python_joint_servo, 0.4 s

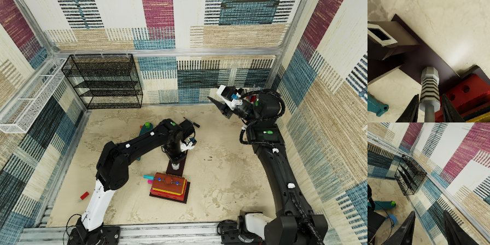R joints 0 69 69 5 -48 -31, 363 -179 446, 67 74 4, 60 -57 56, 43. L joints -48 130 116 -76 -1 11, 299 -22 86, -1 1 -100, -85 -52 0, 33. Camera -122 -65 881, 63 0 -77, -3 -100 -2
right.servo_j([0.004, 1.203, 1.209, 0.081, -0.838, -0.547])
right.gripper.move(0.043)
left.servo_j([-0.833, 2.269, 2.031, -1.334, -0.011, 0.194])
left.gripper.move(0.033)

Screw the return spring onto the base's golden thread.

left.servo_j([-0.832, 2.259, 2.036, -1.335, -0.010, 0.183])
left.gripper.move(0.024)
